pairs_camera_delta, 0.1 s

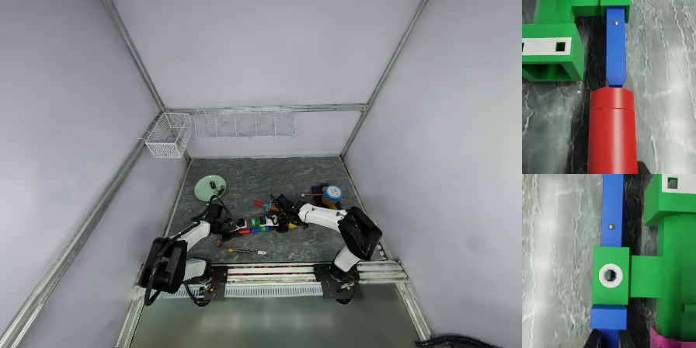R 56 284 855, -49 59 65, -12 -78 61, 12. L -112 308 855, 69 39 61, 13 77 -63, 25. Camera 889, -1 -62 -78

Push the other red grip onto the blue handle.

R: position x=+0 y=+0 z=+0 grip=-12 | L: position x=+8 y=+4 z=-1 rotation rx=-1.5 ry=+1.3 rz=-1.0 grip=-25
